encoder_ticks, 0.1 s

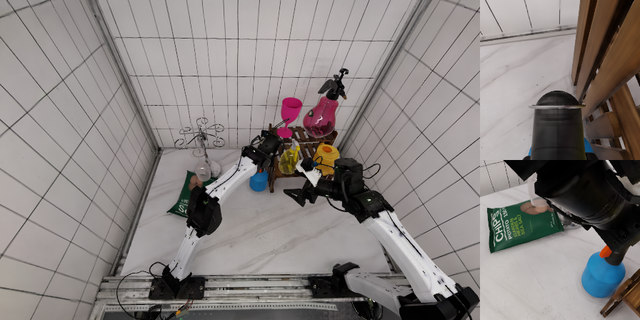R joints 17 62 64 -33 -33 -21, 278 -118 318, 52 73 -44, 83 -56 5, 92. L joints -42 129 130 -49 -24 -24, 480 -33 226, 72 -11 -69, -15 -99 0, 29. Camera -117 84 894, 65 -2 -76, -1 -100 2
2246,2749,2776,1669,1676,1810,92,1569,3515,3523,1490,1775,1773,29

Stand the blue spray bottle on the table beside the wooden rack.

2246,2749,2776,1669,1676,1810,93,1568,3507,3501,1514,1738,1760,0
